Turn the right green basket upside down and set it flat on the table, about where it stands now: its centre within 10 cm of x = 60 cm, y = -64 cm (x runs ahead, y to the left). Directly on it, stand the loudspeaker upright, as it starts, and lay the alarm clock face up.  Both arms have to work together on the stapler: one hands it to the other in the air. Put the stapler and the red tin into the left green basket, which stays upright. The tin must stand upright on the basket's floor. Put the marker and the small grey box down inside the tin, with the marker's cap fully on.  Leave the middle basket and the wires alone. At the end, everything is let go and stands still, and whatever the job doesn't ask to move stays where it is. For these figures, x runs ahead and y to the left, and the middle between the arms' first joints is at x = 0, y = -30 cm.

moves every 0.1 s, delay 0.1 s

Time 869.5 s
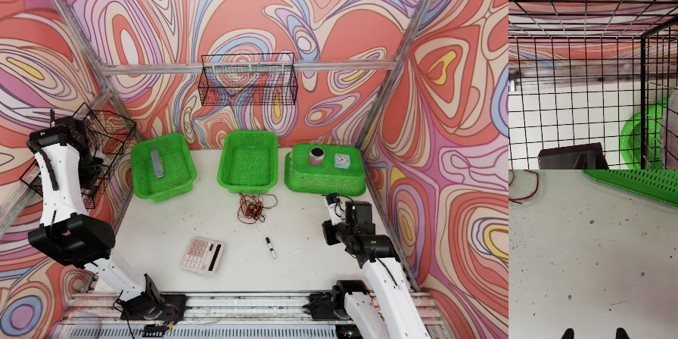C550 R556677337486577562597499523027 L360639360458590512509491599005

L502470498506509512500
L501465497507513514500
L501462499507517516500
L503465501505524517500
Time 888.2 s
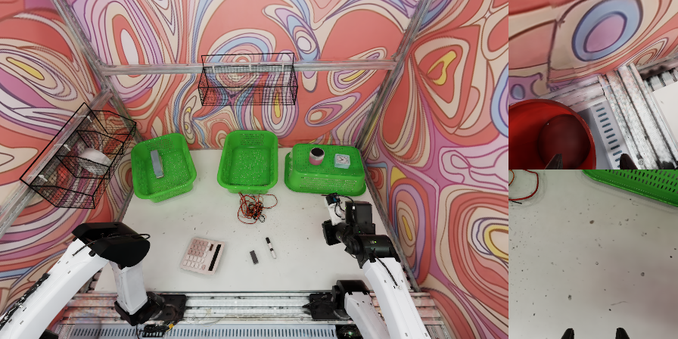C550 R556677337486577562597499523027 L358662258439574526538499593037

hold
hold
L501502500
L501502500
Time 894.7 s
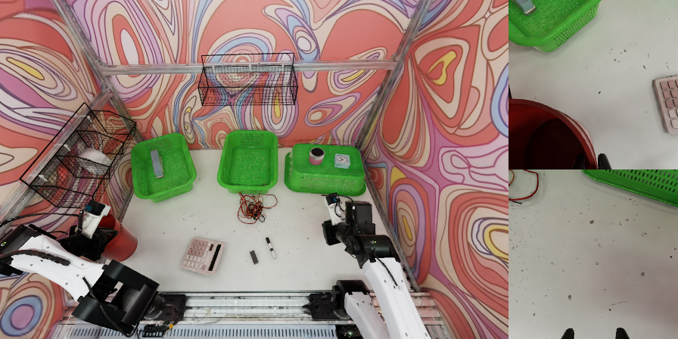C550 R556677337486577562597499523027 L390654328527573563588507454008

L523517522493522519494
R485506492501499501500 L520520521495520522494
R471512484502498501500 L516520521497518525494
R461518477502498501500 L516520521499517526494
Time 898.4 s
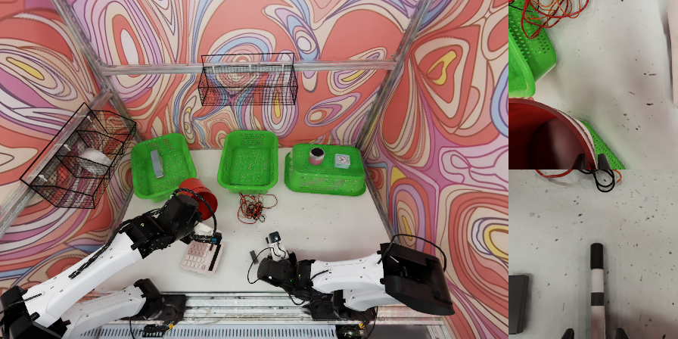C550 R510705322480570568596500529027 L446670342516578560458560432007

R501520503
R498511502
R497506501499498501500
R499505499498498500495
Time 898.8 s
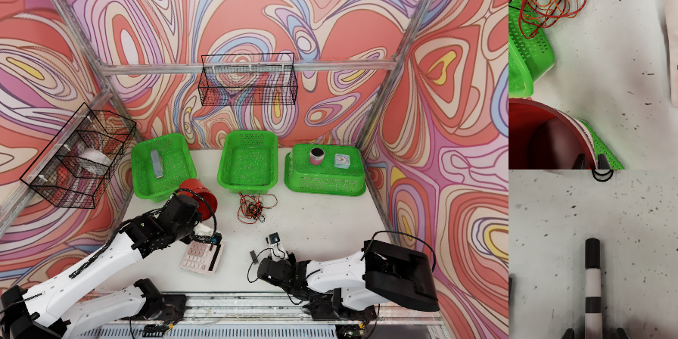C550 R510708323481570568596499528027 L445671342515579560457560432007

R501506499498498499495
R502506498498498498492
R503506498498498498492
R503506498498498498492
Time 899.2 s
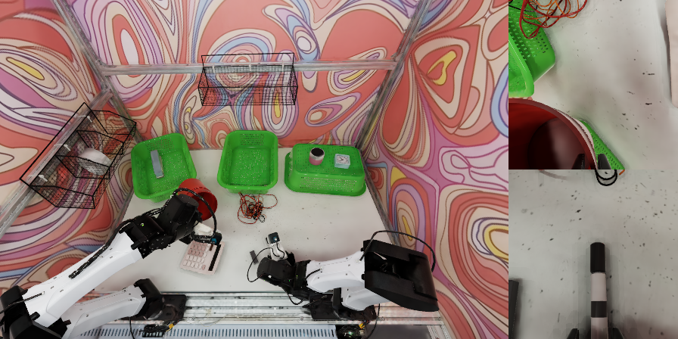C550 R509708324479570568596500529019 L445670342516579560458560432007

R503505499498498498493
R501503499499499499494
R500501500500499500495
R500500499500500500495
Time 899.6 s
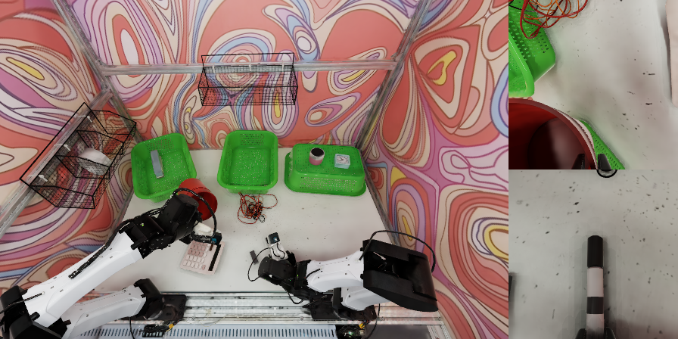C550 R510709323479571567595499530011 L445670342516579560458560432007

R501501499500500500495
R501501499500500500495
R501481499500500499506
R501460499
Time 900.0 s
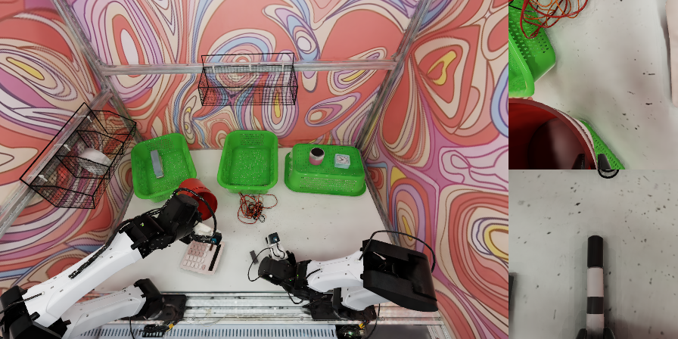C550 R510709323479571567595499531010 L445670342516579560458560432007

R500462500
R499473501
R506495499499501496500
R507501498499500495500
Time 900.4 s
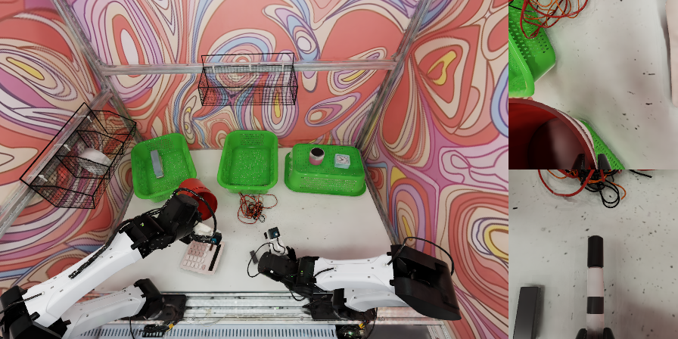C550 R509700323478571567595500531010 L445670342516579560458560432007

R502498500
R499496500
R497495501
R496495501
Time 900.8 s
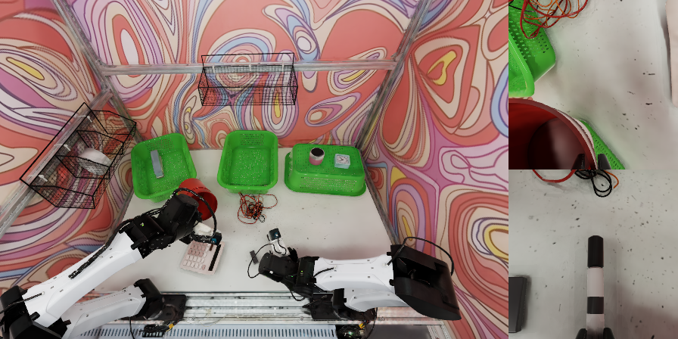C550 R511701323480572566595498531010 L445670342516579560458560432007

R496495502
R498497501
R499498501
R499498501
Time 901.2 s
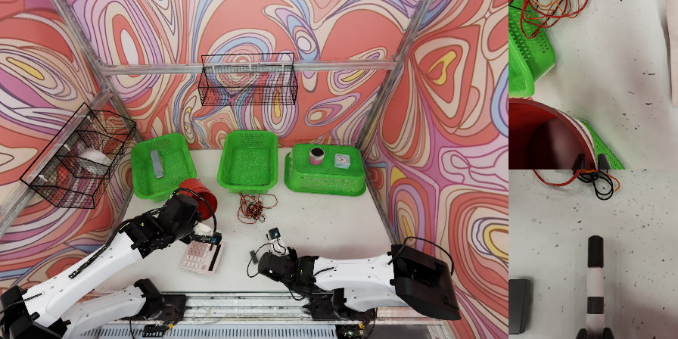C550 R510700323480572566595498531010 L445670342516579560458560432007

R499498501
R499498501
R490473503491502507500
R481448506481503513500
R473427508472504518500
R475428502466502518500
R476444492461499515500
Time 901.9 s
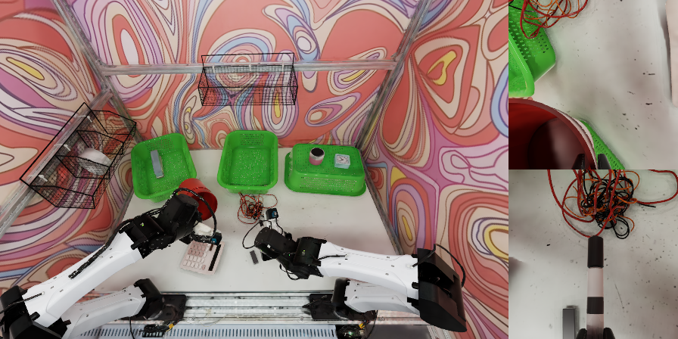C550 R502678330469574560595520525010 L445670342516579560458560432007

R473456487457497513500
R464468485457497513500
R458473486458498514500
R451482486461498514500
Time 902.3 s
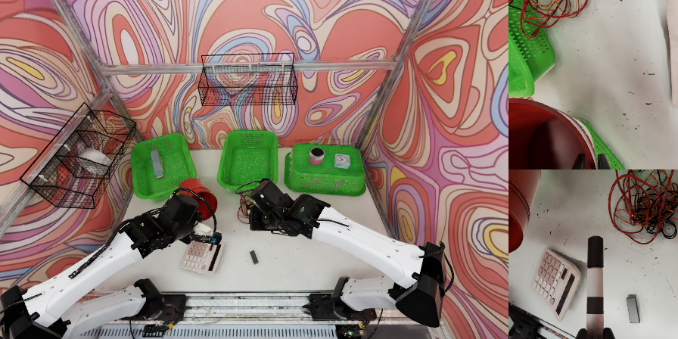C550 R491657334454581536589544514010 L445670342516579560458560432007

R445487489463499514500
R441489492464501515500
R439488495466502515500
R459492494474502511500
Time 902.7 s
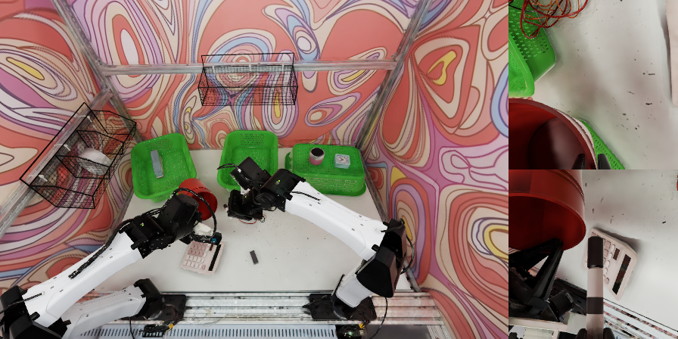C550 R473651335441580511581559499010 L445670342516579560458560432007

R478496493482501507500
R494501491488500504500
R497501494492500502500
R498502496494500502500
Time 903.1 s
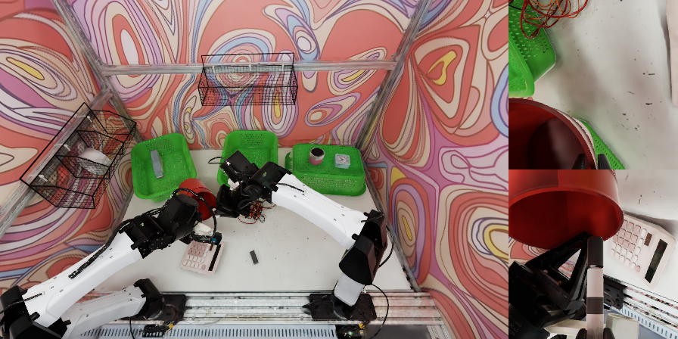C550 R465649334436576500576564488010 L445670342516579560458560432007

R498502497495500501500
R499502498496500501500
R499503499
R499504500
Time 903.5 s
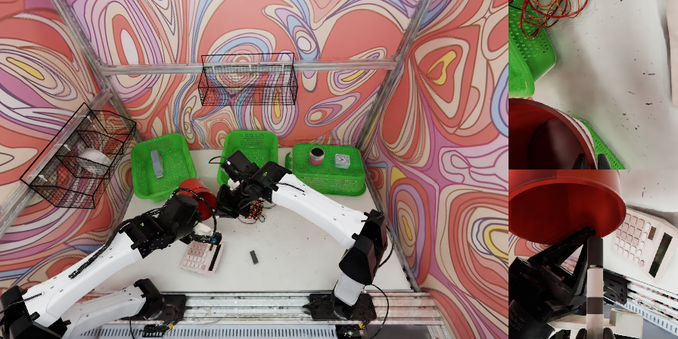C550 R465648334434575498575565486010 L445670342516579560458560432007

R499504500
R500504501
R500503501
R500502501
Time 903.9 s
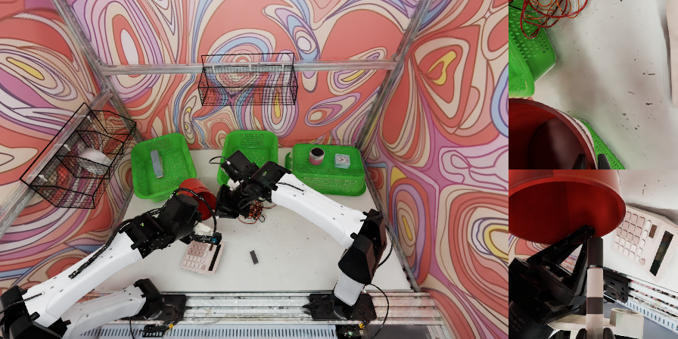C550 R465649334434575497575565485010 L445670342516579560458560432007

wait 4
R492510507500500499500
R484518515499500498500
R477524521
R473521525
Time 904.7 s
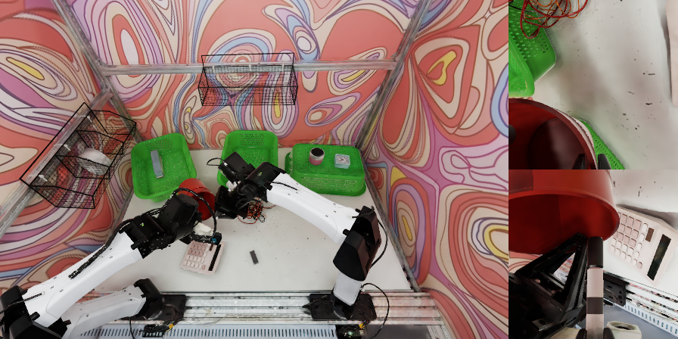C550 R462657337438578495578561482010 L445670342516579560458560432007

R475511523503499503500
R478506521503499504500
R480503518503499504500
R481502516503499504500
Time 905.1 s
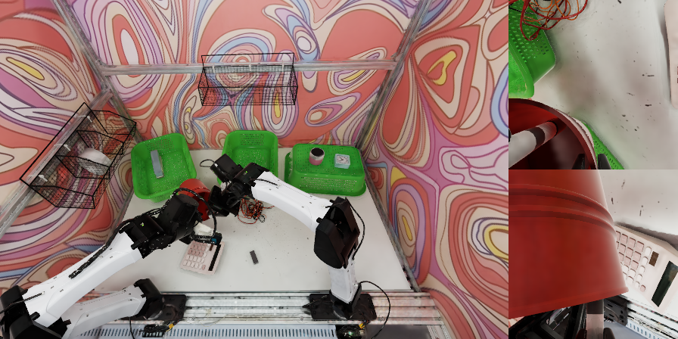C550 R455664343438578495577561482010 L446670342516579559458560432007

R486498511503499503500
R491494506503499503500
R495491503502499503515
R496490502502499502515
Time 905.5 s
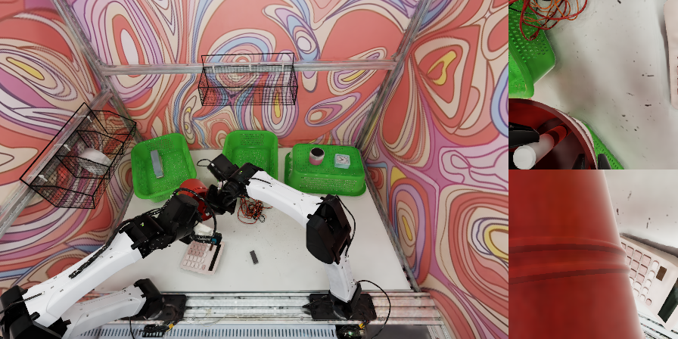C550 R453665346437578495577561482012 L446670342516579559457560432007

R497490502502499502511
R497491502502499502500
R498495500
hold
